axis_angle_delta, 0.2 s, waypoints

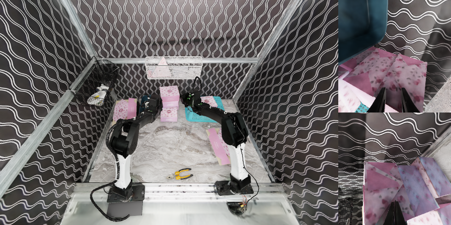R 603 -55 172, 83 42 -37, -22 -36 -91, 0. L 582 114 167, 92 -17 -36, 38 8 92, 24. Camera -60 72 799, 63 -3 -78, -5 -100 0

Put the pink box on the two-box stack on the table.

right position: 0.1 -1.3 -1.0; rotation: -0.53 0.56 -0.64 1.8
left position: 0.1 1.9 0.0; rotation: 0.28 0.32 0.90 1.7; gripper: 2.4
